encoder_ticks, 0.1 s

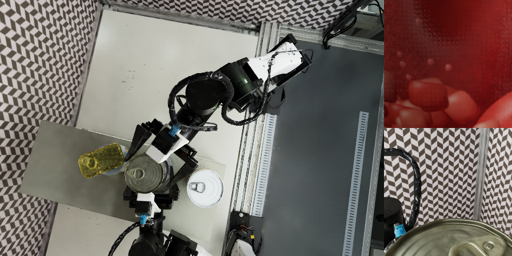R joints 43 99 130 -33 -19 -2, 312 56 553, 47 88 -3, 88 -47 1, 89. L joints -15 81 75 6 68 0, 323 67 411, 15 -99 0, -99 -15 2, 84. Camera 232 4 1038, 3 -9 -100, -98 -18 -1
2538,3170,3528,1678,1834,2031,89,1882,2966,2896,2119,2816,2044,84

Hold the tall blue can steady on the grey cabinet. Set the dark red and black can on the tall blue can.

2524,3140,3475,1653,1825,2026,89,1882,2966,2896,2119,2816,2044,43
